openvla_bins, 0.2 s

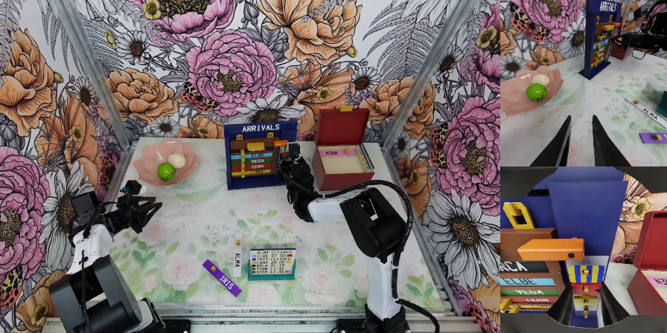R 131 -36 986, -12 -69 71, 99 -8 8, 37. L -287 111 831, 61 -30 73, 75 51 -41, 26. Camera 887, 2 -65 -76

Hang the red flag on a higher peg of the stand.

128 128 129 128 128 128 139 128 128 128 128 128 128 73
